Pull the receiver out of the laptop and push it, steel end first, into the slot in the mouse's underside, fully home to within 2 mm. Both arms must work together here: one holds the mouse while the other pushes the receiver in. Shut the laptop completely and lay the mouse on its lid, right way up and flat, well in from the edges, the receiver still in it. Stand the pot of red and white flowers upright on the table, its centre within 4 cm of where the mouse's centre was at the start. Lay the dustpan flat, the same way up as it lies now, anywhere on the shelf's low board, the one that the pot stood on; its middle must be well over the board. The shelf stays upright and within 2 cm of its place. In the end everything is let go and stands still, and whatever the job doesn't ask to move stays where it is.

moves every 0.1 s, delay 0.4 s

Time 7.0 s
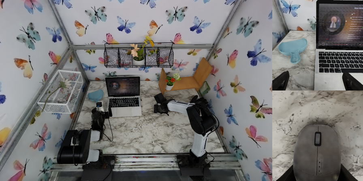C551 R553718377501591541600501496062 L439691370495525597600500505093

R502501499
R502501499499501498524
R502501500499501499524
R502501500499500499517
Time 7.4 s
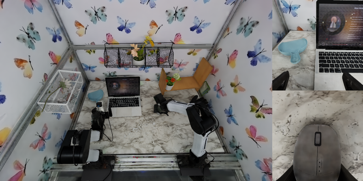C551 R553718377502591541600501492062 L439691370495525597600500505093

R502498500
R502497501
R501496501
R501496502
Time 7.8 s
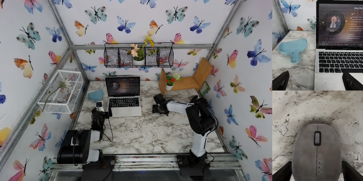C551 R553719377503591540600500492084 L439691370495525597600500505093

R501496502
R500496503
R500496503
R500496503
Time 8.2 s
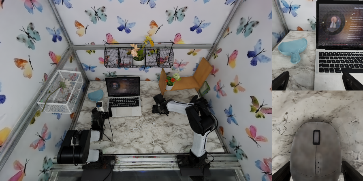C551 R553720376503592540600500491084 L439691370495525597600500505093

R500497502
R500497502
R499498501
R499498501
R499498501
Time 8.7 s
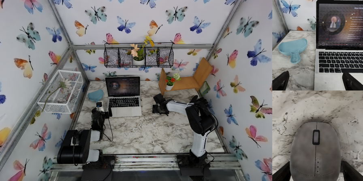C551 R553719376504592540600500492084 L439691370495525597600500505093

R500498501
R500498501
R500498501
R499498501
R499498501
R499498501
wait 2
R500494501
R500489501
R500477501
R500468500
R499466500500496500500
R499470498500492501500
R498481496501485502500 L503501500499499498491
R495489496502479504500 L507501501497498497491
